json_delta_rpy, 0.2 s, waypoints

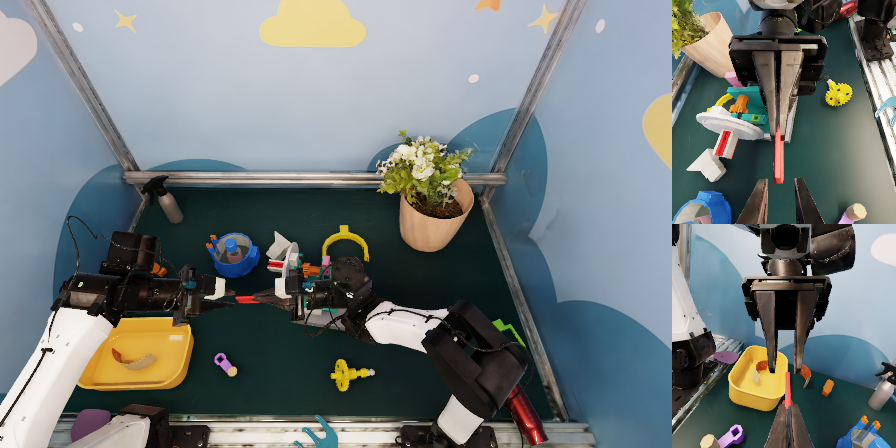R 222 87 249, -7 100 4, 95 6 30, 3. L 212 147 264, 21 -82 -53, -95 -5 -30, 21. Camera -117 -63 898, 63 0 -77, 0 -100 0

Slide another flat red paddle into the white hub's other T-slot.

{"right": {"position": {"x": -0.1, "y": 0.1, "z": -0.6}, "rotation": {"roll": -0.1, "pitch": 0.0, "yaw": 0.2}, "grip": 0.00}, "left": {"position": {"x": 6.9, "y": -19.0, "z": -14.0}, "rotation": {"roll": 0.4, "pitch": -0.4, "yaw": 0.4}, "grip": 0.22}}
